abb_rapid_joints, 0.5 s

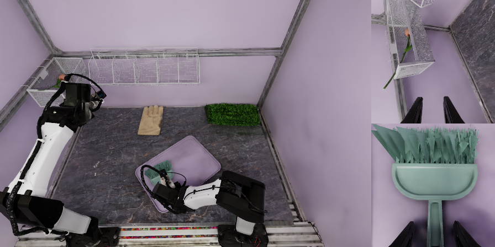R joints 71 99 42 -5 25 36, 186 8 17, 54 27 -80, 46 -89 1, 53. L joints -8 86 98 -53 -42 52, 395 360 364, 64 57 -51, -29 -43 -85, 26. Camera -127 -72 895, 63 -1 -77, -2 -100 0
T_ROB_R: MoveAbsJ [70.9,98.6,42.3,-4.6,24.8,35.7], vmax, fine, tool0;
T_ROB_R: g_MoveTo 52.6;
T_ROB_L: MoveAbsJ [-8.3,86.1,97.7,-52.9,-41.9,51.6], vmax, fine, tool0;
T_ROB_L: g_MoveTo 26.4;

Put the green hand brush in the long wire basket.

T_ROB_R: g_MoveTo 0.0;
T_ROB_L: MoveAbsJ [-11.6,83.7,92.4,-53.0,-39.0,40.5], vmax, fine, tool0;
T_ROB_L: g_MoveTo 29.7;
